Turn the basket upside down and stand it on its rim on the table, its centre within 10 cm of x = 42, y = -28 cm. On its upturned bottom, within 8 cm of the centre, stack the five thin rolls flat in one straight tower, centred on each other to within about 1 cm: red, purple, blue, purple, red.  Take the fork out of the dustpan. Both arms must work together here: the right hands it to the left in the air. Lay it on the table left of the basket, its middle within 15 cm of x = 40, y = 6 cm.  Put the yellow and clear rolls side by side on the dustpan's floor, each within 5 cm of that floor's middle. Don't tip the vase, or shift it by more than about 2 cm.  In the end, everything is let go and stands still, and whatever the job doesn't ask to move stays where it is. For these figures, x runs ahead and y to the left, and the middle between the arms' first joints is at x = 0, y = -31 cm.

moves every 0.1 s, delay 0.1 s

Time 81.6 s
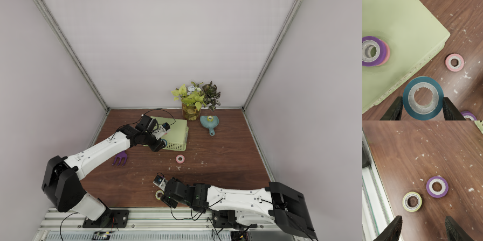C549 R473679290441574531547500589056 L467665348536587534565503424052

R476487502505506508500 L497490521500496499490
R475491500505505507500 L497490526500496498490
R479488502504504507500 L497490520501497498490
R483485506505505509500 L497491515
R485485509505505510500 L499491512
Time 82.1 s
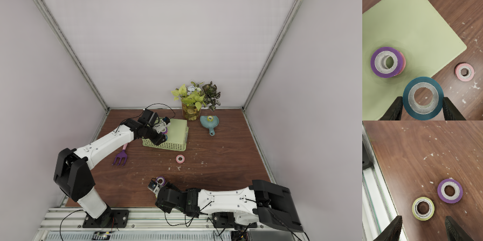C549 R468683287442575531547500588056 L467665356534587535569502427052

R487489508505504509500 L500491514
R491494507504504507500 L499492514
R494497506504504505500 L499492512
R495497506504504504500 L500491512
R495497506504504505500 L501490512502501497490
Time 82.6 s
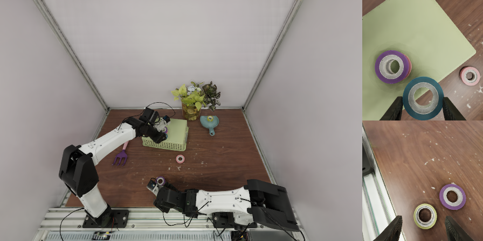C549 R465684288439572532548501588056 L467667360533588535570502428052

R496497506504504505500 L501489512502501497490
R497495506504504504500 L501489508502501497490
R496492506504503504500 L501488506502502497490
R495489506504503505500 L501487504502502497490
R496489506504503505500 L501487504502502497490
